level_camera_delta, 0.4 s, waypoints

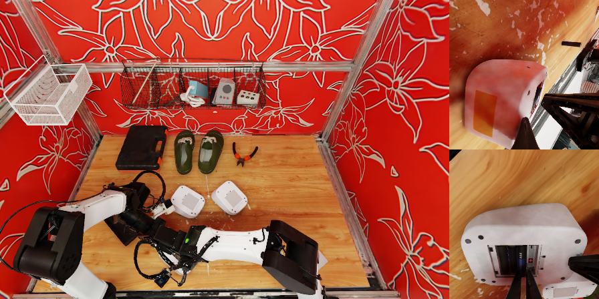R -136 814 270, -24 93 28, -75 -36 55, 4. L -192 806 301, 66 70 -27, 65 -71 -25, 0. Camera 873, 0 75 67, 100 0 0

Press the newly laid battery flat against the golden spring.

R508501509498500500499 L494509498500501505500
